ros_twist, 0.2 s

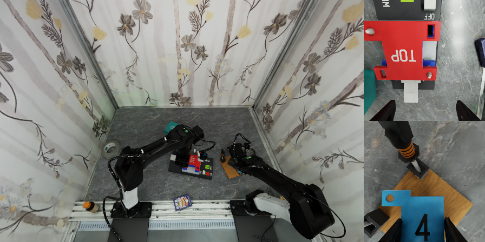R 229 -284 65, 42 -25 -87, -53 -85 -2, 54. L 214 37 155, 0 0 -100, -98 20 0, 80. Camera -130 52 908, 63 -1 -78, -2 -100 0

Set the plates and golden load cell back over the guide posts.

right_twist: {linear: {x: 0.000, y: 0.002, z: 0.000}, angular: {x: 0.00, y: 0.00, z: 0.00}}
right_gripper: {position: 0.047}
left_twist: {linear: {x: -0.052, y: 0.134, z: 0.018}, angular: {x: 0.03, y: 0.02, z: 0.00}}
left_gripper: {position: 0.080}
